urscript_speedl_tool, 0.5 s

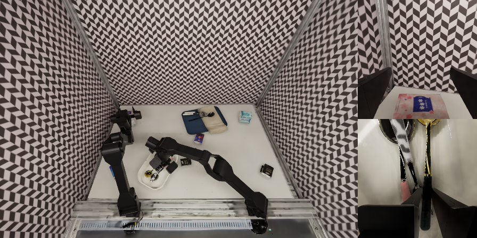R -111 842 353, -21 97 8, -69 -21 69, 10. L -360 718 671, -22 -7 97, 98 0 22, 79. Camera 878, -1 78 63, 100 1 0

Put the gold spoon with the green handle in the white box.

speedl(in_tool([0.000, -0.001, 0.002, 0.00, 0.00, 0.00]), a=5) # right
rq_move(165) # right
speedl(in_tool([0.000, 0.000, 0.000, 0.00, 0.00, 0.00]), a=5) # left
rq_move(21) # left
